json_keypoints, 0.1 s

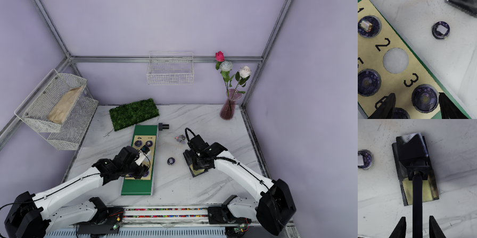R 214 -173 120, 28 4 -96, 16 -99 0, 30. L 213 122 102, 42 -36 -84, -65 -76 -1, 57. Camera -126 -59 897, 63 -1 -77, -1 -100 0
{"right": {"points": [180.9, -177.7, 235.0, 210.2, -148.1, 119.8, 218.1, -197.0, 119.9]}, "left": {"points": [162.3, 164.9, 202.8, 187.3, 93.2, 102.2, 237.7, 151.4, 102.7]}}

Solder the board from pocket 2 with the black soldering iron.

{"right": {"points": [180.7, -177.8, 234.9, 210.3, -150.1, 119.7, 217.6, -195.5, 119.8]}, "left": {"points": [162.3, 164.9, 202.8, 187.1, 92.9, 102.2, 238.0, 151.6, 102.7]}}
